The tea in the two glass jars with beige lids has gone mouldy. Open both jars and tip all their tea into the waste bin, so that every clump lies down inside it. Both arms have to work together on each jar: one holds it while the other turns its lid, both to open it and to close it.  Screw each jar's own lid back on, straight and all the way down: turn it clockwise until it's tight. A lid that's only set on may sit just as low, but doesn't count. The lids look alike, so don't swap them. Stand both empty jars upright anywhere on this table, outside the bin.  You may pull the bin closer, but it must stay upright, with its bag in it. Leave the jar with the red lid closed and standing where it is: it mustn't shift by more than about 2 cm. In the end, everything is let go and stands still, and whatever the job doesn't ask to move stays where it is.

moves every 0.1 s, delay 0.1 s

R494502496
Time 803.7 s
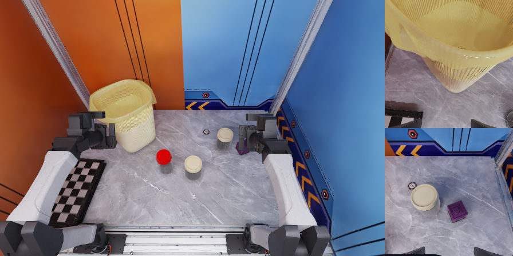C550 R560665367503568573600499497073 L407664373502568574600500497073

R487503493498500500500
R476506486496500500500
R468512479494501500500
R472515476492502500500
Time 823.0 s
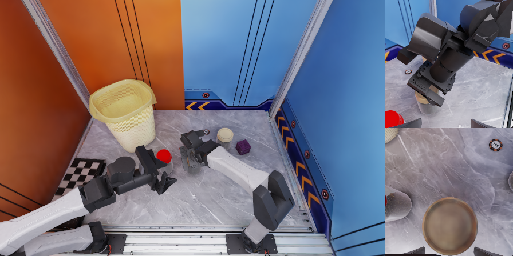C550 R502691357488586550597500523073 L479658333581531550553498415073

R501501499 L501515501499499504500
R501501498 L501515501499499504500
L500514501499499504500
L499510502500499503500
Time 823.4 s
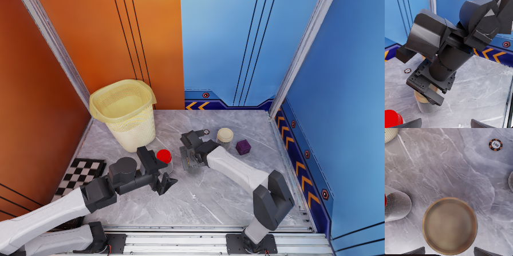C550 R502691357488586550597500523073 L480661333580534550553499415073

L499504502
hold
hold
hold
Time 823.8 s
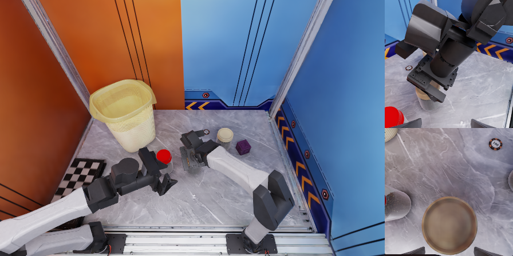C550 R502691357488586550597500523073 L479662334579535551554500416073

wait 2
R500500501
R499500503
R499500506
R498500509
R498500509
R498499511
R498499512
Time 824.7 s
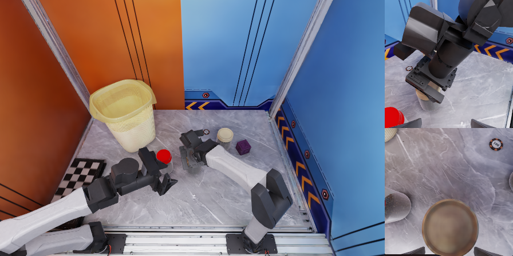C550 R502692359488586549597500523073 L479662334579534551554500416073

R498499511
R499499510
R499499509
R498498508
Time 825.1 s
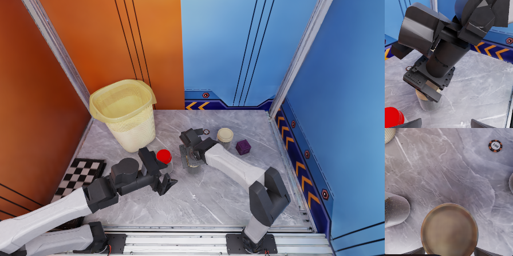C550 R502692360489586549598500522073 L479662334579534551554500416073

R499498508
R499498507
R499498507
R499498507
R499498507
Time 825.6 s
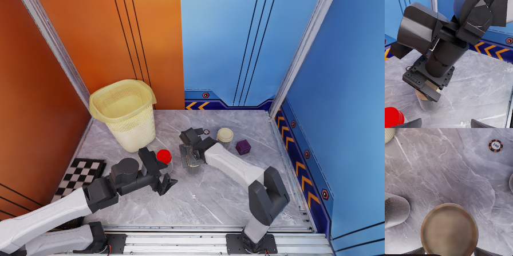C550 R501692360489587549598500522073 L479662334579534551554500416073

R499498506
R499499505
R499499504
R499499503
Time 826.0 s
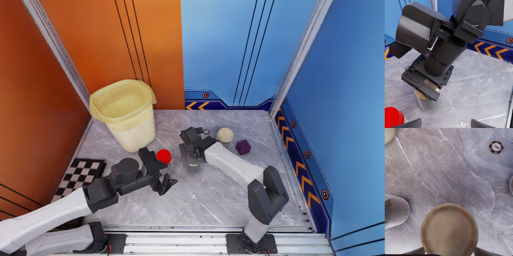C550 R501692361488587549597500523073 L479662334579534551554500416073

R499499503
R499499502
R499499502
R498499502
R498499502
R498499502
R498499502
R498499502
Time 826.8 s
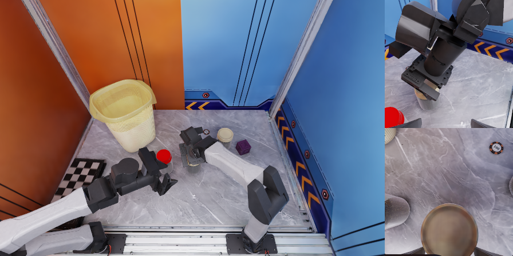C550 R501692361488586549597500523073 L479662334579534551554500416073

hold
hold
hold
hold
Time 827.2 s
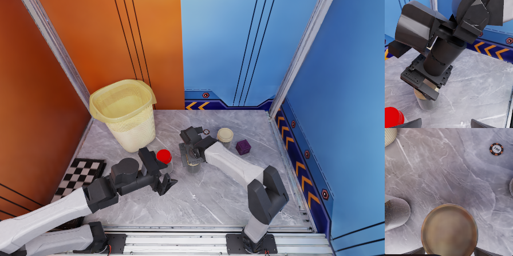C550 R501692362488586549597500523073 L479662334579534551554500416073

R499500501
R499500503
R499500504
R500501504
R501501502
hold
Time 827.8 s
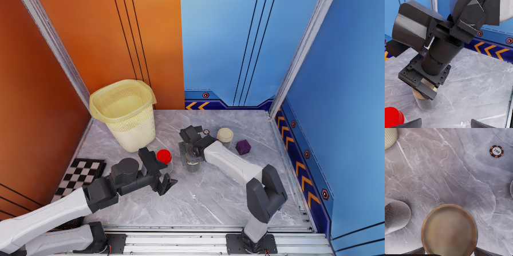C550 R501692363488586550597501523073 L479662334579534551554500416073

hold
hold
R501501500500499500495
R501501500500499500495
R501501500500499500495
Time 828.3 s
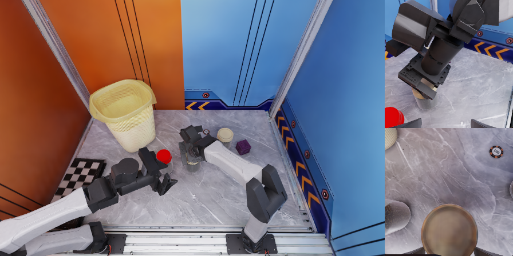C550 R501692364487586550597501523072 L479662334579534551554500416073

R501501499500500500506
hold
hold
hold
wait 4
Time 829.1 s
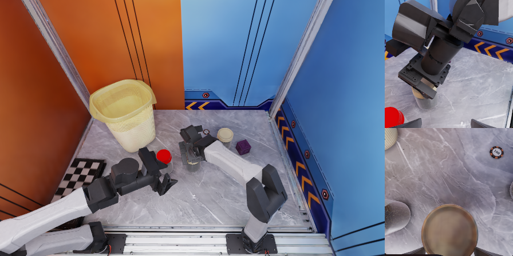C550 R501692364487586550597501523071 L479662334579534551554500416073

R501501498500500500490
R501501498
R501501498499500499504
R502501497
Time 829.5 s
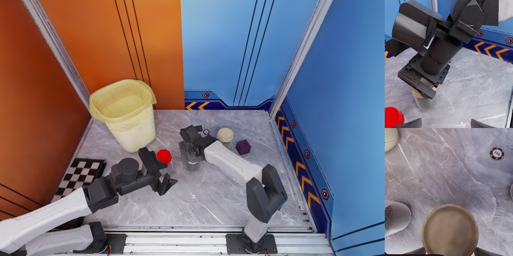C550 R500692364487585551597501523070 L479662334579534551554500416073

R502501497
R502501497
R502501497499500499490
R502501497
R501501497
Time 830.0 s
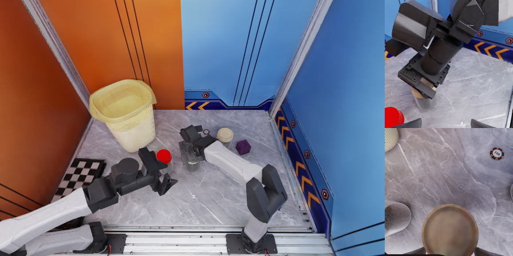C550 R500692364487585551597501523070 L479662334579534551554500416073

R501501497
R501501497
R501501497
R502501497
R502501497
R502501497
R502501497
R502501497
R502501498
R502501498
R502501498
R502501498
R502501498
R502501498
R502501498
R501501498
R501501498
R501501499
R501498500 L503506502
R500496501500500500490 L507511504500500499500
R500492500 L514522509501500498500
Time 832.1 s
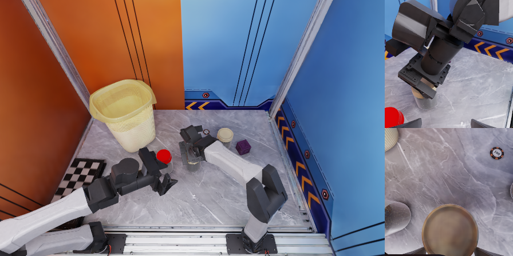C550 R501692364487585550597501523070 L480663334579535551554500416073

R500489500 L520528513502500496500
R499487501 L520522514503500495500
R498483502 L523517515505500493500
R497480504502500502490 L526511518506500491500
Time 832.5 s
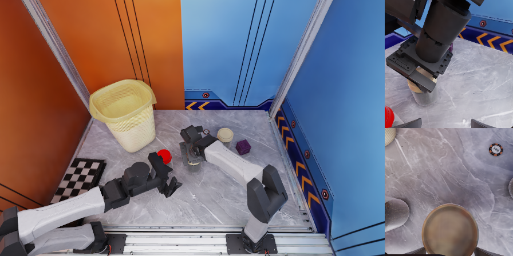C550 R502691361489588547597499523069 L485678338578537550554500416073

R496477507504500503490 L527512519507500490500
R500475507505502504490 L527516519506500491500
R504474507506504505490 L527516519507500490500
R508472506507505506490 L528513519507500490500
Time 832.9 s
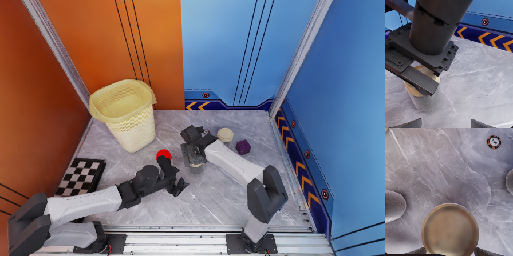C550 R505691358493590543597497523069 L492689342579534551554500416073

R516473506509508507490 L528513519507500489500
R521474505511511508490 L528512520507500489500
R522476506511512508490 L527511519507500489500
R521480508512512507490 L527510519508500489500
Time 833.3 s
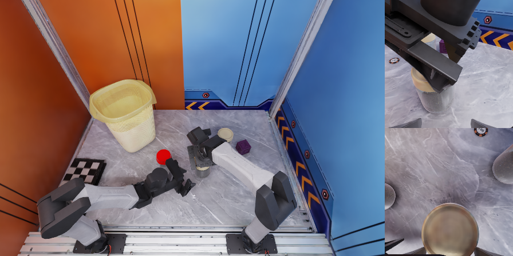C550 R514689353496591542599497517069 L499699346580530552554500416073

R517483512512512507490 L526505519508500488500
R514486514513511506490 L526500519508500488500
R506484519513509506490 L522488516508500489500
R500486523514507506490 L523481517509500488500
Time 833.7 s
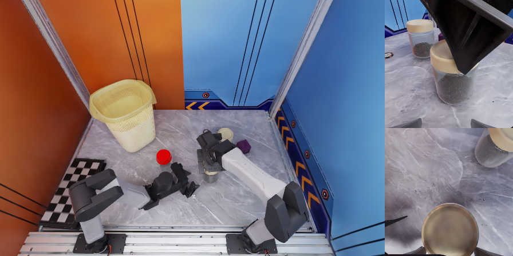C550 R521691348499591541600497509069 L503709349581527552554500416073

R497489525514506506490 L523478517509500487500
R497491525514505506490 L522484516508500489500
R497493526513505505490 L518488513506500491500
R497493526512505505490 L515487511505500492500
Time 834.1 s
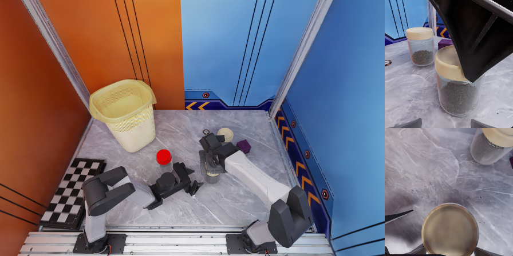C550 R522691347498591542600498507069 L507709352583519553554500416073

R495496527512505504490 L515486511505500492500
R495499526511504504490 L515487511505500492500
R494501526511504504490 L514489511505500493500
R494502525510504503490 L511489509504500494500
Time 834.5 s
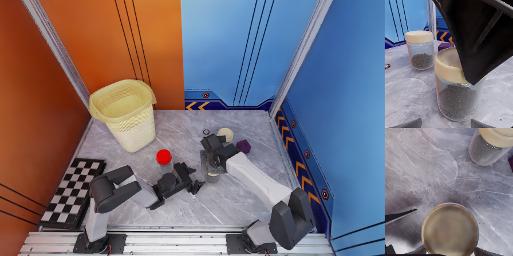C550 R523691348498590544600499506069 L509709353583514554554500416073

R494503525510504503490 L509487508504500495500
R495503523509504503490 L509486507503500495500
R495502522508503502490 L508487507503500496500
R495502521507503502490 L508489506502500496500
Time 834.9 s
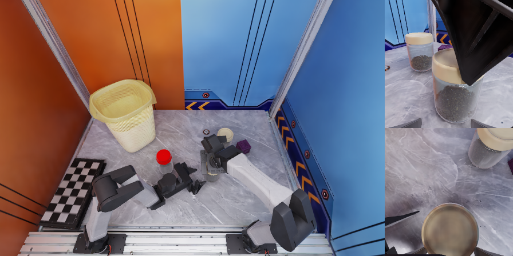C550 R523691349497588547600500506069 L510709353583512554554500416073

R495502521507503502490 L508489506502500497500
R495502521507503502490 L506491505502500497500
R495502521507503502490 L503495503
R495502521506503502490
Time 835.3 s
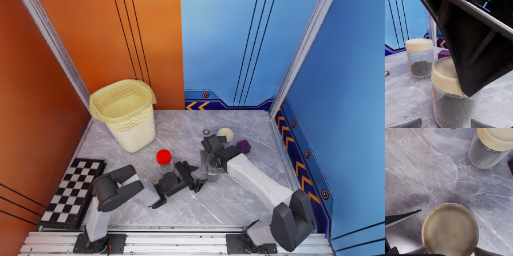C550 R523691349497588547600500506069 L512706355584508554554500416073

R495502521506503502490
R495502520506503502490
R495502520506503502490
R495502519506503502490
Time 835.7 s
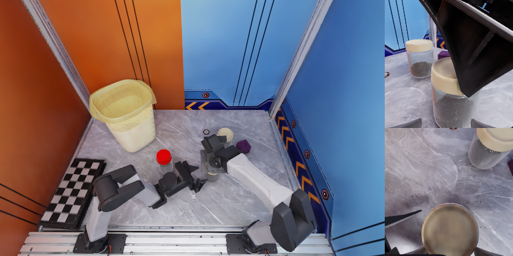C550 R522692351497587548600501505069 L512706355584509554554500416073

R496502517505502501490
R496502512504502501490
R497502508
R497502505
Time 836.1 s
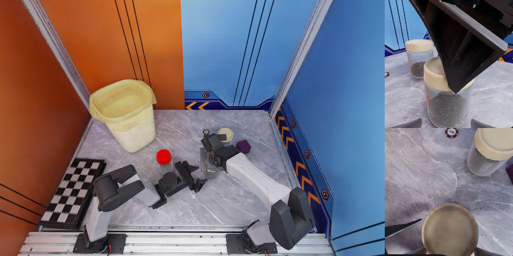C550 R522692354498586552600501503069 L512706355584509554554500416073

R498502502
R498502501
R498502501
R498502501
R499504499 L502500501
R500506497 L505500503501500499500
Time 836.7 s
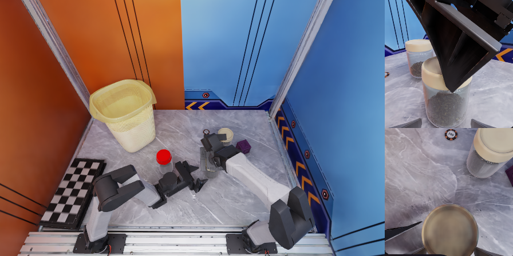C550 R522692354498585552600501503069 L512706355584508554554500416073

R500506496 L507500505501500498500
R500506495 L507500505502500498500
R500506493 L507499505502500497500
R500506493497499500490 L506497504502500497500
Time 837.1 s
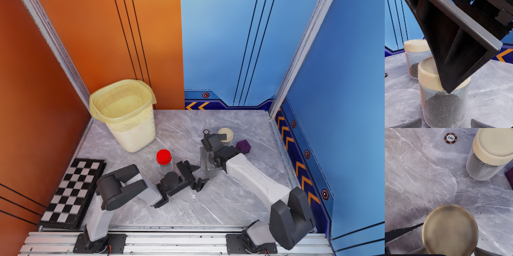C550 R522692355498584555600501502069 L514707356584507554554500416073

R500506492497499500490 L507496505502500497500
R500506492496499500490 L507495505502500497500
R500506492496499500490 L505496504502500497500
R500506492496499500490 L502497502
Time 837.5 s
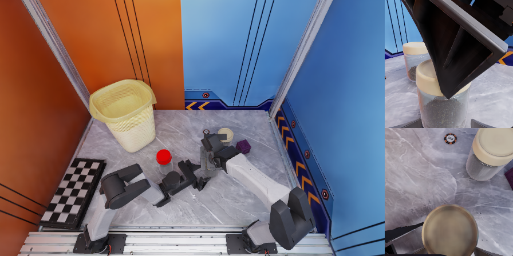C550 R522692355498584555600501502069 L517707358584504554554500416073

R500506492496499500490 L500498500
R500506492496499500490 L500498500
R500506492496499500490
R500506492496499500490
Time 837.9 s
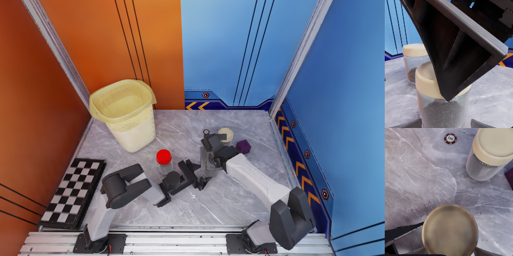C550 R522692355498584555600501502069 L517706358584503554554500416073

R500506492496499500490
R500506492496499500490
R500506492496499500490
R500506492496499500490
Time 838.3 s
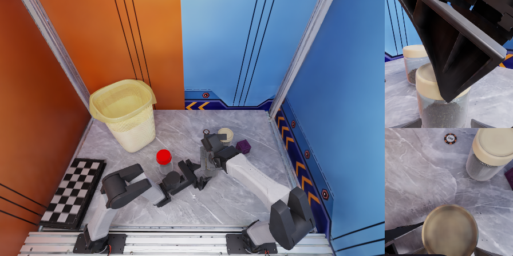C550 R522692355498584555600501502069 L517706357585503553553500415073

R500506495496499500490 L500501501
R500506497496500500490 L499501503
R500506497496500500490 L499501504
R500506497496500500490 L499501505
R500506497496500500490 L499500505
R500506496496500500490 L499499505
R500506496496500500490 L499498505
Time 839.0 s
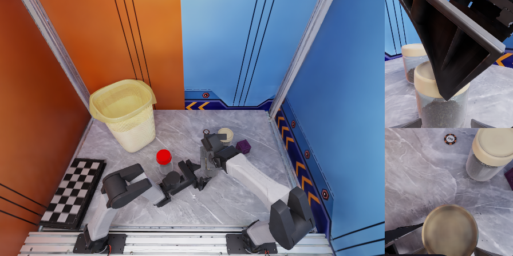C550 R522692356498584555600501502069 L517707357585503553553500415073

R500506496496500500490 L500498505
R500506496496500500490 L500498505
R500506496496500500490 L499499504
R500506496496500500490 L499501502
R500506496496500500490
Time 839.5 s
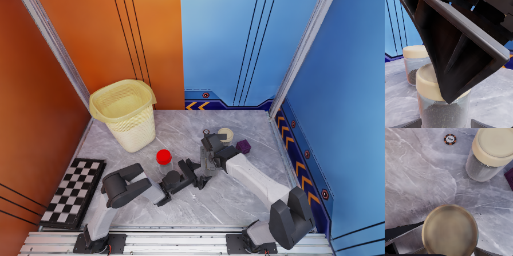C550 R522692356498584555600501502069 L517706359585502553553500415073

R500506495496500500490
R500506495496500500490
R500506496496500500490 L501502501
R500505497496500500490 L502502502
R500505497496500500490 L503502503500500500500
R500505497496500500490 L504504504500500500500
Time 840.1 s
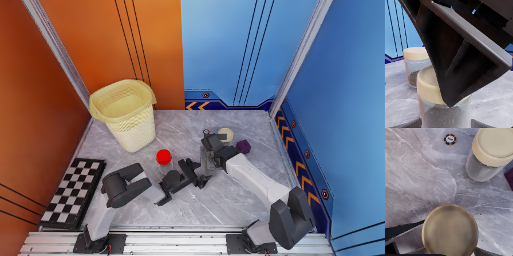C550 R522692356498584555600501502069 L518705359585501553553500415073

R500505497496500500490 L505505505501500499500
R500505496496500501490 L506503505
R500505496496500501490 L506501503
R500505495496499500490 L505498502501500498500
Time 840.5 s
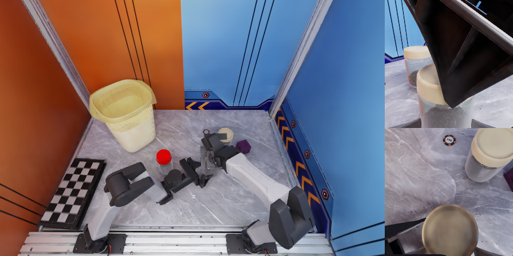C550 R523692357499583555600501501069 L519706361584501554554500416073

R499506494496499500490 L504498501
R498506493495499500490 L503498500
R498505493495498501490 L503498500
R498505493495498501490 L502498500
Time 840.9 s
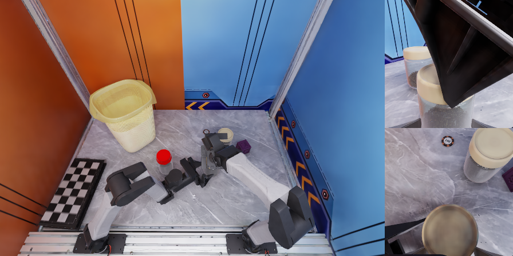C550 R523692357499583555600501500069 L519706362584500554554500416073

R498505493495498501490 L502498500
R497506492495498500490 L502498499
R497506492495498500490 L502498499
R497505492495498500490 L501498499
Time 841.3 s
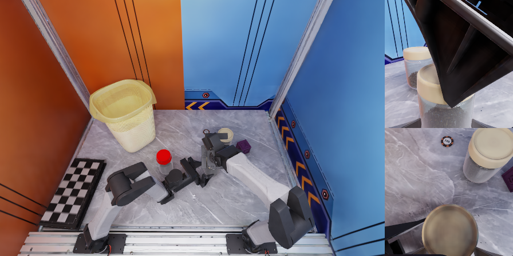C550 R523692357499583556600501500069 L520706362584500554554500416073

R497505492495498501490
R497505492495498501490
R497505492495498501490
R497505492495498500490
R497506492495498501490
R497505492495498501490
R497506492495498500490
R497505492495498500490
R497505492495498501490
R497505492495498501490
R497506492495498501490
R497505492495498501490
R497505492495498501490 L501499500501500499495
R497506492495498500490 L501500500501500499495
R497505492495498500490 L500500500501500499493
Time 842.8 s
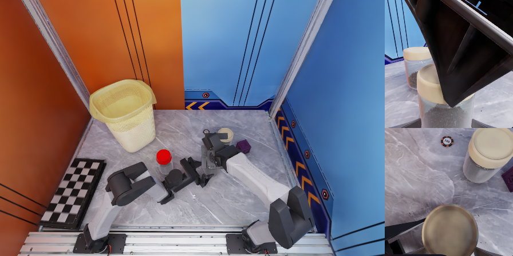C550 R523692357499583556600501500069 L520706362584499554554500416072

R497505492495498501490
R497506492495498501490 L500500501500500500504
R497505492495498501490
R497505492495498501490
R496506492495498501490 L501500500500500500490
R497505492495498501490
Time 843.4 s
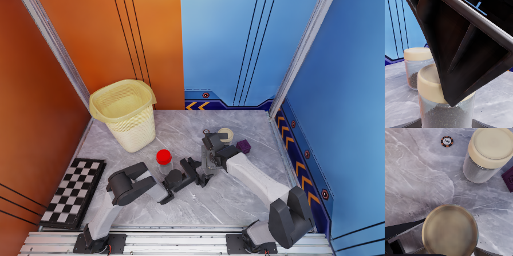C550 R523692357499583556600501500069 L520706362584499554554500416071

R497505492495498501490
R497505492495498501490
R497506492495498501490
R496505492495498501490
R496505492495498501490
R496505492495498501490
R496505492495498501490
R496505492495498501490
R496505492495498501490 L500502500
R496506492495498501490 L500505500
R496506492495498501490 L500505500
R496505491495498501490 L499505499
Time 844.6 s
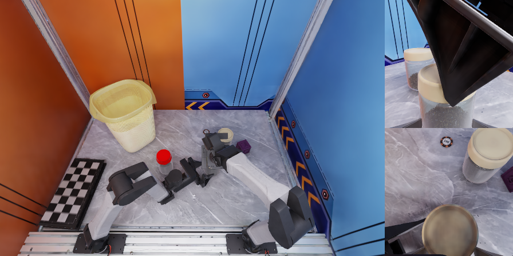C550 R523692357500583556600500500068 L520706362584497554554500416071

R496506491495498501490 L499505499
R496505492495498501490 L499505499
R496505492495498501490 L499505499
R496505492495498501490 L499505499
R496505492495498501490 L499505499
R496505491495498501490 L499504499
R496505491495498501490 L499504499
R496505492495498501490 L499504499
R496505492495498501490 L499505499
R496505492495498501490 L499504499
R496505492495498501490 L499504499
R496505492495498501490 L499504499
R496505492495498501490 L499504499
R496505492495498501490 L499504499
R496505492495498501490 L499504499
R496505492495498501490 L499504499
R496505492495498501490 L499504499
R496505492495498501490 L499504499
R496505492495498501490 L499504499
R496505492495498501490 L499504499
R496505492495498501490 L499504499
R496505492495498501490 L499504499
R496505492495498501490 L499504499
R498505495495497501490 L500505500
R500504498495496500490 L500507501
R502504501495495500490 L500508502500500500490
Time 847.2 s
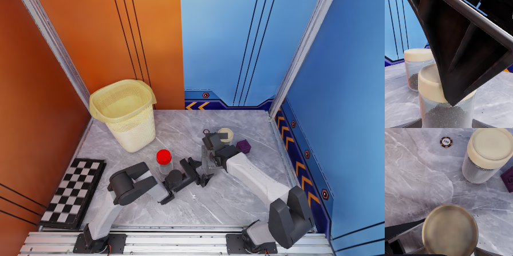C550 R523692357500583556600501500068 L520706362584497554554500416071

R502503502496495500490 L500509502
R502503500496491500490 L500509501
R502504499497487500490 L499509500
R503503499497482499490 L499509500
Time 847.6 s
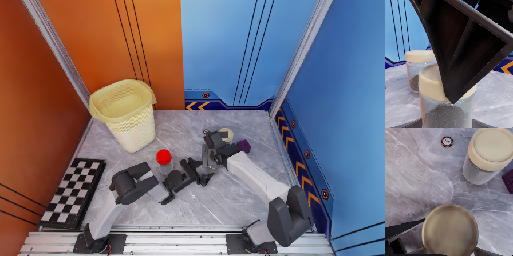C550 R524692358497584554600501503068 L520706363583494555555500416070

R504504499498478499490 L499508499
R504504499498475499490 L499509499498500502490
R504504499499473499490 L499509499498501502490
R503504499499478499490 L499508499498501502490
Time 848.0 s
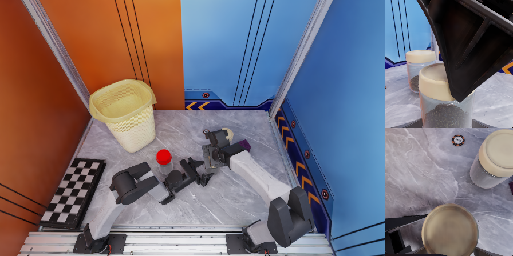C550 R525692358488585551598501521068 L520706363583494555555500417070

R501504499500484499490 L499508499498501503490
R500504498500490499490 L499508498498501503490
R500504498500493499490 L500508498498501503490
R500504498500494499490 L500508498498501502490
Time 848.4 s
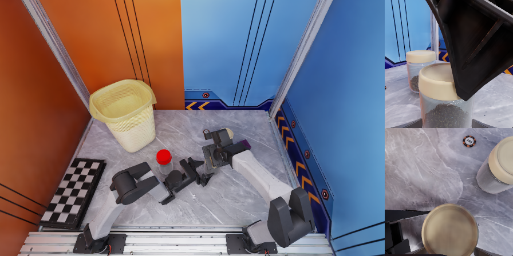C550 R526692359484585550596501529068 L520707363583494555555500417070

R500504498500494499490 L499508498498501502490
R500504498500495499490 L500507498498501502490
R500504498500495499490 L500508498498501503490
R501503499500494499490 L500506499498500502490
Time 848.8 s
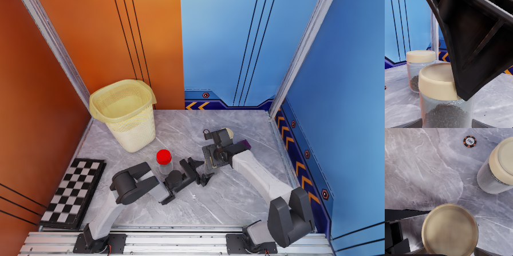C550 R526692359484585550595501530068 L520707363583494555555500417070

R502503501500492499490 L500504501
R503503501500486499490 L500504501
R504503502500480499490 L500505501
R505503503500475499490 L500505500
R505503503501473498490 L500505500
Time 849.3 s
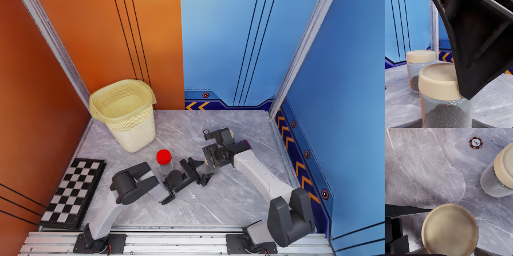C550 R527692359475585547590502544068 L520706364583494555555500417070

R504503503501472498490 L500505499
R504503503500471498490 L500505499
R504503503500471497490 L500505499
R504503503500470497490 L500505499
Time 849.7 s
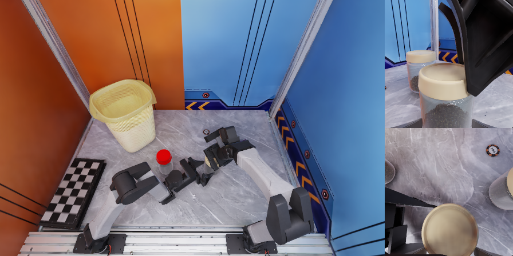C550 R528692360465585540577502564068 L520707364583494555555500417070

R504503503501470497490 L500505499
R504503504501470497490 L499505500
R503503504501471497490 L499505500
R503503504501472497490 L499504500
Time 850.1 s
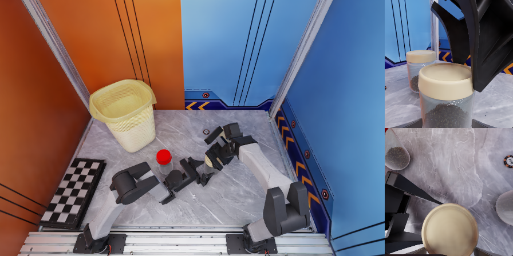C550 R529692361457585531561502579068 L520707364583494555555500417070

R503503504501474497490 L500505499
R502503504502475497490 L500505499
R502503503502476498490 L500505499
R502503504502476498490 L499505500
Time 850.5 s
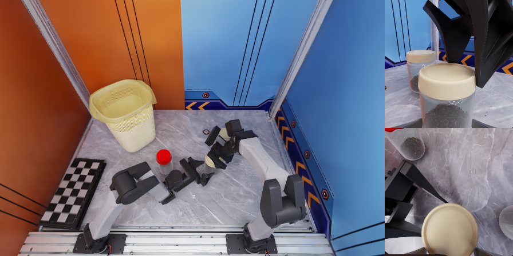C550 R530692362452585522544501590068 L520707364583494555555500417070

R502503504502477498490 L499505500
R501503504502477497490 L499505500
R501503504502479497490 L500505499
R501503504502479497490 L500505499
